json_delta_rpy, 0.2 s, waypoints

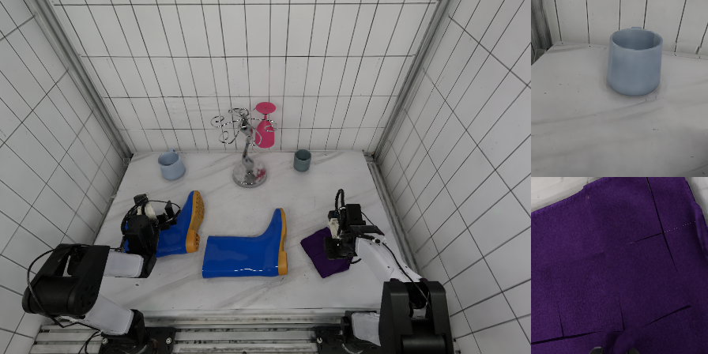R 251 -280 51, 28 14 -95, 13 -99 -11, 11. L 386 322 116, 95 19 -23, 20 -98 4, 93. Camera -122 -60 882, 64 0 -77, -1 -100 0

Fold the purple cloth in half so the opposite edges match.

{"right": {"position": {"x": 1.9, "y": 17.0, "z": 1.9}, "rotation": {"roll": 5.2, "pitch": -1.6, "yaw": 4.1}, "grip": 0.00}, "left": {"position": {"x": 0.0, "y": 0.1, "z": 0.0}}}
